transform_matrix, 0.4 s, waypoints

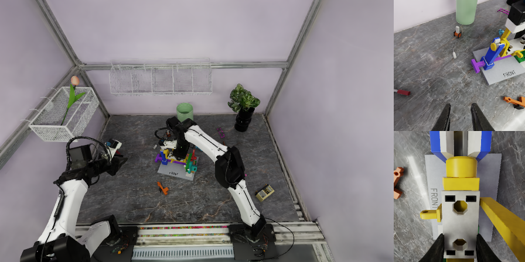R 342 25 113, 1 20 -98, 97 -25 -4, 40. L 287 284 186, 67 -43 -61, -54 -84 -1, 23. Camera -117 -55 878, 63 -1 -77, -2 -100 0
right matrix: 0.258 0.966 0.014 0.342 0.945 -0.255 0.203 0.025 0.200 -0.039 -0.979 0.113; gripper: 0.040
left matrix: 0.508 -0.540 0.671 0.287 -0.331 -0.842 -0.426 0.284 0.795 -0.006 -0.607 0.186; gripper: 0.023

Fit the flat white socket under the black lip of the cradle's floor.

right matrix: 0.253 0.967 0.031 0.344 0.922 -0.250 0.294 0.025 0.292 -0.046 -0.955 0.105; gripper: 0.029
left matrix: 0.506 -0.545 0.669 0.288 -0.338 -0.838 -0.428 0.284 0.794 -0.009 -0.608 0.186; gripper: 0.024
